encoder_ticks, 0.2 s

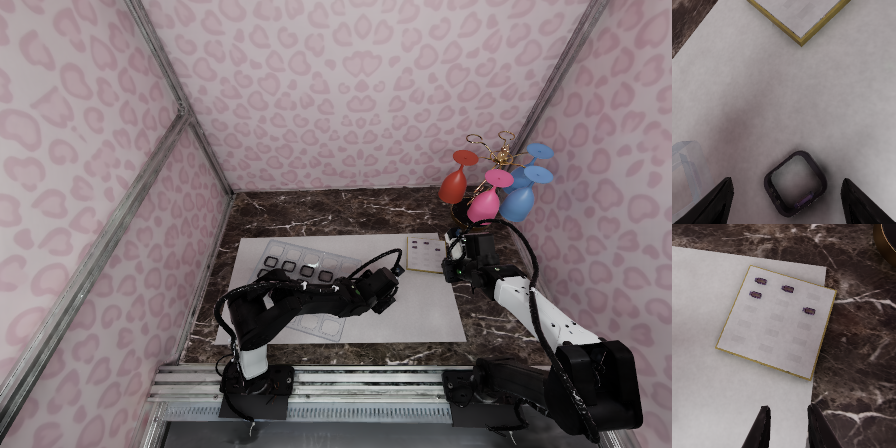R joints 7 70 41 -24 -3 -4, 315 -255 108, 57 12 -81, 21 -98 0, 27. L joints -59 106 56 -4 -19 0, 268 -43 43, 55 -31 -77, -72 -65 -25, 75. Camera -117 36 887, 60 6 -79, 4 -100 -5
2128,2846,2512,1776,2013,2006,27,1374,3251,2690,2001,1830,2050,75

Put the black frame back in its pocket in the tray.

2128,2846,2512,1776,2013,2006,30,1410,3266,2788,1835,1934,2195,76
